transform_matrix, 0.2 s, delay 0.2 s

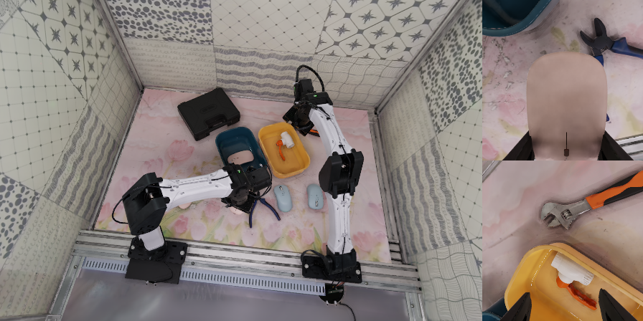R 518 -156 125, 30 6 -95, -54 -81 -22, 64. L 177 36 99, 10 -2 -99, -33 -94 -1, 56. Camera -117 20 983, 47 3 -88, 10 -99 2
right matrix: 0.787 -0.542 0.295 0.518 -0.582 -0.811 0.060 -0.156 0.207 -0.219 -0.953 0.125; gripper: 0.064
left matrix: 0.939 -0.328 0.104 0.177 -0.327 -0.945 -0.022 0.036 0.106 -0.013 -0.994 0.099; gripper: 0.056

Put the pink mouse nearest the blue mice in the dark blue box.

right matrix: 0.919 -0.143 0.367 0.540 -0.213 -0.964 0.159 -0.176 0.331 -0.224 -0.916 0.149; gripper: 0.056
left matrix: 0.874 -0.478 0.080 0.203 -0.474 -0.878 -0.064 0.037 0.101 0.018 -0.995 0.140; gripper: 0.015
